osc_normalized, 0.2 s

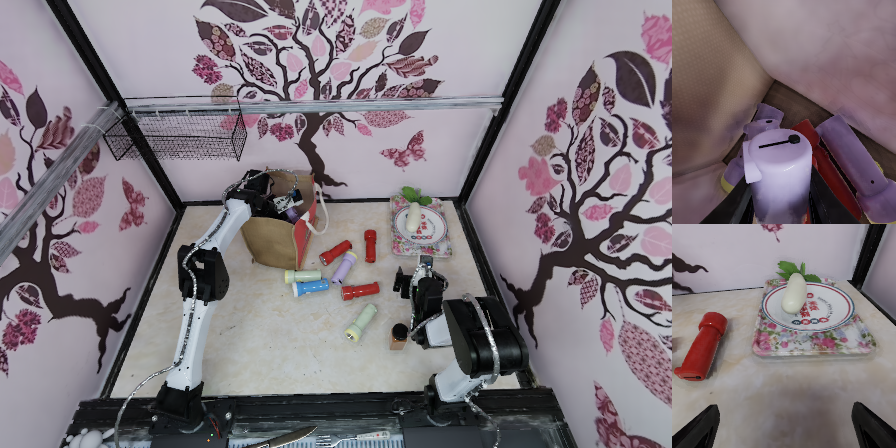R 360 -307 89, 94 -9 -34, -10 -99 -3, 93. L 583 110 110, 41 -43 -81, -89 -38 -25, 36. Camera -128 -59 913, 64 0 -77, -2 -100 -1

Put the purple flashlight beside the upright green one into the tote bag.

[0.000, 0.000, 0.000, 0.000, 0.000, 0.000, -1.00, 0.017, -0.012, -0.088, 0.004, 0.023, 0.000, 1.00]
